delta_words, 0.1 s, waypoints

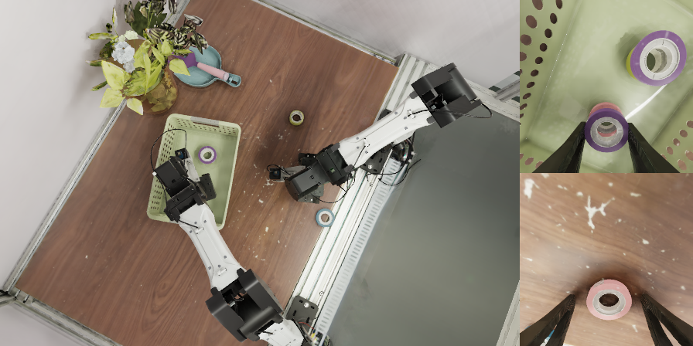R 123 929 128, -19 98 2, 7 0 100, 85. L -182 907 107, -8 96 27, 95 0 31, 54. Camera 942, 0 99 16, 100 0 0

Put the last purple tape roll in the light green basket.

R right 0 tipaway 0 close 40 L right 0 tipaway 0 open 17
